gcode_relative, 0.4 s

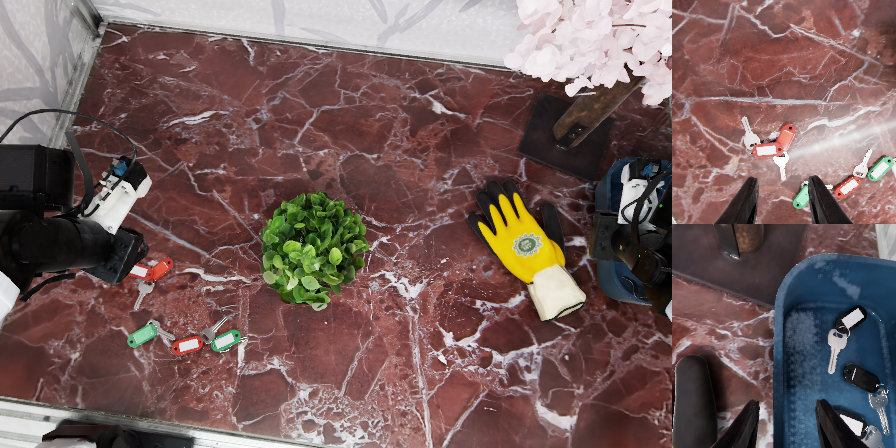R 440 -396 62, 57 -14 -81, 0 -98 18, 39. L 286 324 129, 26 -8 -96, -29 -96 0, 34. Camera 158 15 766, 30 4 -95, 14 -99 1

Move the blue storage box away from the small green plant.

T1 G91 G1 X-3.5 Y4.9 Z40.9 A0.2 B0.3 C0.0 S39.6
T2 G91 G1 X0.0 Y0.0 Z0.0 A0.0 B0.0 C0.0 S34.1
